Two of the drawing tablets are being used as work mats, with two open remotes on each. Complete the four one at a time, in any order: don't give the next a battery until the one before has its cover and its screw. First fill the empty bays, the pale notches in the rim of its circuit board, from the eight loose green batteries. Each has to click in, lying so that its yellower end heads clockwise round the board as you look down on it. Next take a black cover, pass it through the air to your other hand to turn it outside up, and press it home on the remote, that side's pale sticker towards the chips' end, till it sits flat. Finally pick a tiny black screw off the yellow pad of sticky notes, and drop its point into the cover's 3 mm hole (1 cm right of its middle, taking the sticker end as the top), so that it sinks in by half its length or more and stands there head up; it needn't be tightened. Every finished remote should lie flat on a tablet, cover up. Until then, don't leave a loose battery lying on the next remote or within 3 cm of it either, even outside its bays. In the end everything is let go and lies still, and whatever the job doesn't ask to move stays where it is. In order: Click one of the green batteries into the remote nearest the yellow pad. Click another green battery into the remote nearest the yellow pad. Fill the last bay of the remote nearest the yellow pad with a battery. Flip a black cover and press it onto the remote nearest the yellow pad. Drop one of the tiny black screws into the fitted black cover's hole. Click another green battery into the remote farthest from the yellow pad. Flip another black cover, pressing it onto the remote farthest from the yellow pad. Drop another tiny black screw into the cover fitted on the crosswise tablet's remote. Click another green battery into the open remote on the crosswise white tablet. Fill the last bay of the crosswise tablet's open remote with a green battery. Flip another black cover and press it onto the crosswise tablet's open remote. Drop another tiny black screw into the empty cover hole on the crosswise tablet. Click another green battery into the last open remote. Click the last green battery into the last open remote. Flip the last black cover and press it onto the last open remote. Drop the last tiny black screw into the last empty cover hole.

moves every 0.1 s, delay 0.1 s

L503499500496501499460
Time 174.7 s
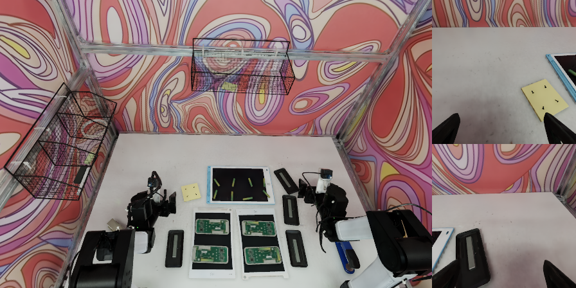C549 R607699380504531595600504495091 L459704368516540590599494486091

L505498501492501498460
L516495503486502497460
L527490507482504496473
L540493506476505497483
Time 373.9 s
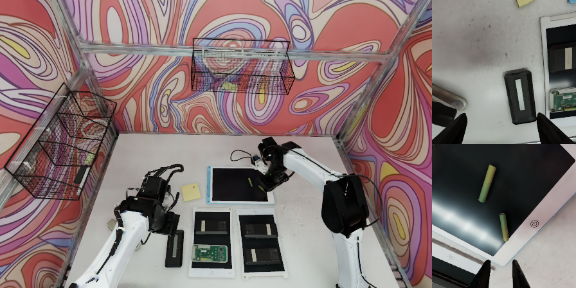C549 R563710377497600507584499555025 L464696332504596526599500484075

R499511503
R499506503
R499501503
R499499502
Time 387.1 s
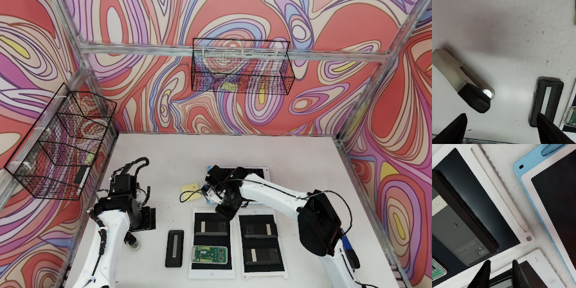C549 R522711353493599508561498580025 L446693332496596526599500514075

R538481572511535509500
R539484575511536509500
R538487578512536509500
R532495571512533508500
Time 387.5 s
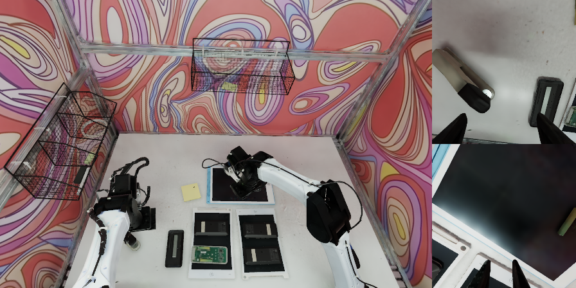C549 R537709374491598516585499553025 L446693332496596526599500514075

R527505560510530507500
R517510539507523504500
R507508526506518503500
R499499517506511503500
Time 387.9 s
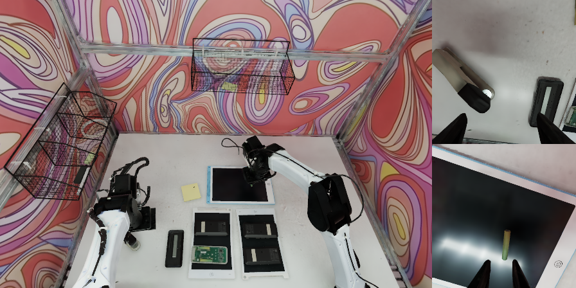C549 R548714389493597523597501526025 L446693332496596526599500514075

R497493514507507502500
R498492512506504501500
R499493510505503500500
R499493508505502500500
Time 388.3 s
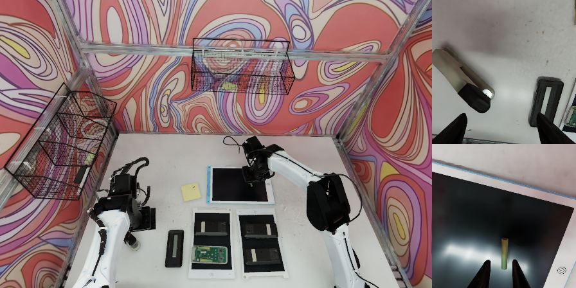C549 R548714391492596526598502520025 L446693332496596526599500514075

R499493508504502500500
R499494507504502500500
R499494505503501500500
R498495504
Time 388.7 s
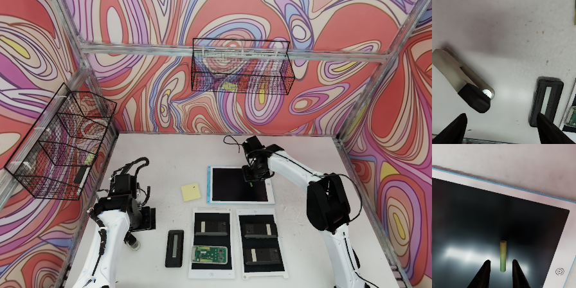C549 R548714392493596528598501519025 L446693332496596526599500514075

R498495503
R498496501
R498496501
R498496501
R498496500
R499497500
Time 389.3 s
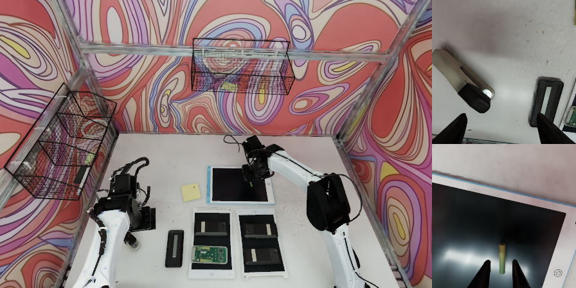C549 R548714393493595529598501518025 L446693332496596526599500514075

R499498499
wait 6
R501506498498500500500
R501513497497500499500
R502518496496500499500
R502522495495500498500
R502523495495500498500
R502524495495500498500
R502523495495500498500
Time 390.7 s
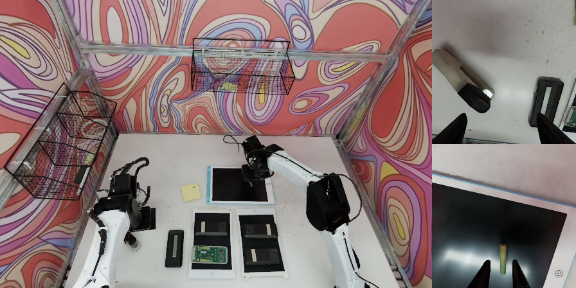C549 R548714393494595529598501518025 L446693332496596526599500514075

R502521495495500498500
R502519495496500498500
R502519495496500498500
R502518495496500499500
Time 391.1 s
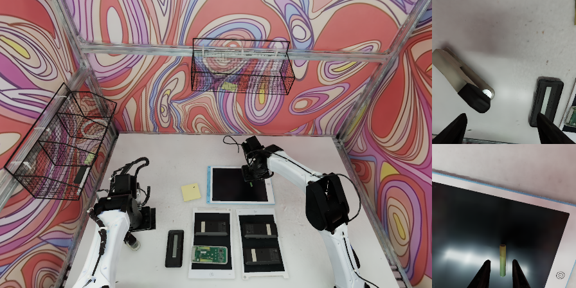C549 R548715393494596528598501518025 L446693332496596526599500514075

R502517496496500499500
R501512496497500499500
R501507497
R501502499
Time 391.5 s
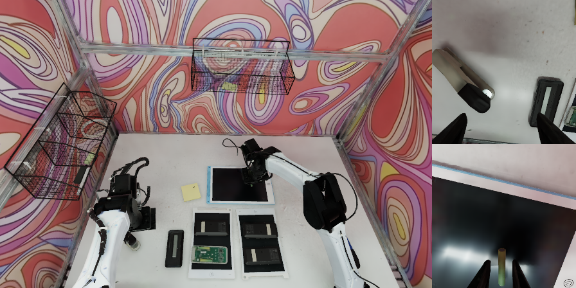C549 R549719392495597526598500518025 L446693332496596526599500514075

hold
hold
R501500499500500500475
R501500499500500500475
